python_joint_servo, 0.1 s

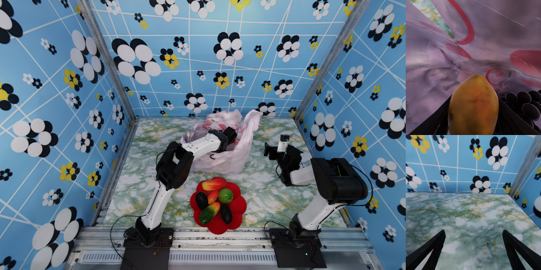R joints -1 98 25 59 0 -1, 423 -312 115, 97 -2 -24, -2 -100 2, 92. L joints -43 128 104 -54 -20 -53, 391 23 65, 37 12 -92, 23 -97 -3, 65. Camera -136 78 842, 65 0 -76, 0 -100 0
right.servo_j([-0.010, 1.713, 0.443, 1.031, 0.007, -0.015])
right.gripper.move(0.092)
left.servo_j([-0.744, 2.225, 1.808, -0.934, -0.343, -0.934])
left.gripper.move(0.065)

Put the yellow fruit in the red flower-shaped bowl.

left.servo_j([-0.750, 2.091, 1.846, -0.976, -0.356, -0.878])
left.gripper.move(0.054)
